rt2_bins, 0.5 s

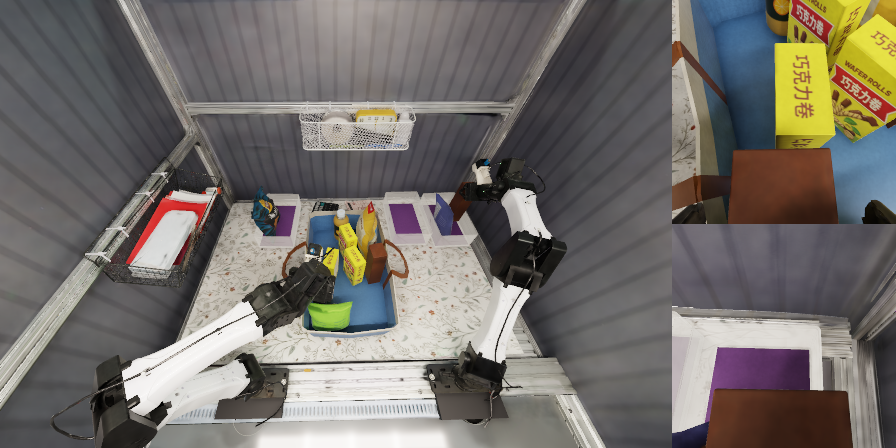R 594 -476 196, 73 4 -68, 4 -100 -2, 42. L 246 116 187, 69 -20 -70, -26 -97 2, 77. Camera -50 61 797, 63 -1 -77, -2 -100 -1

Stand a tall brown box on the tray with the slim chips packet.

0 131 127 117 129 132 128 157 132 128 120 129 129 130 35
